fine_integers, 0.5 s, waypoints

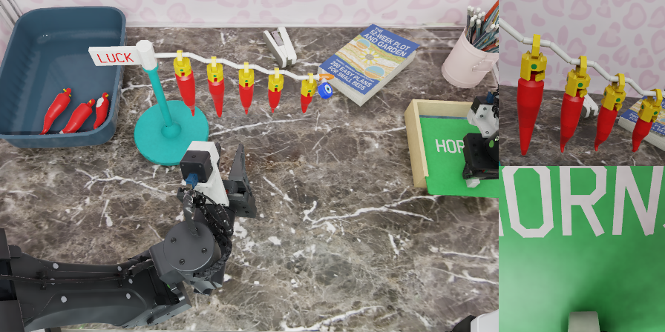R 321 -405 66, 3 0 -100, -4 -100 0, 14. L 287 38 198, 99 -15 2, -16 -97 21, 33. Camera -2 3 716, 46 1 -89, 1 -100 0
32121,-40488,6622,-31382,695,-451,1421,28663,3754,19825,20296,571,20422,3341

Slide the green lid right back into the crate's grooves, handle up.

36124,-40626,6270,-31442,815,-79,1308,28664,3750,19815,20325,545,20420,3430
